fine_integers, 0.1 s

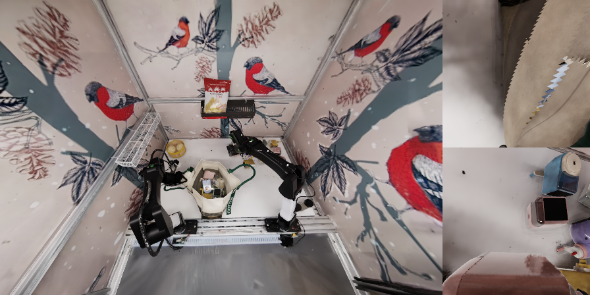R 415 -40 233, 59 13 -80, 31 -95 7, 77. L 222 281 174, 25 -53 -81, -4 -84 54, 10. Camera -120 59 884, 65 -1 -76, -2 -100 0
41468,-3968,23319,-29056,-4984,-9866,7704,22164,28138,17357,25516,384,3455,1046

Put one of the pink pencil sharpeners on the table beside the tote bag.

41860,-4260,16710,-28786,-6515,-7577,3824,22165,28143,17353,25519,402,3450,496
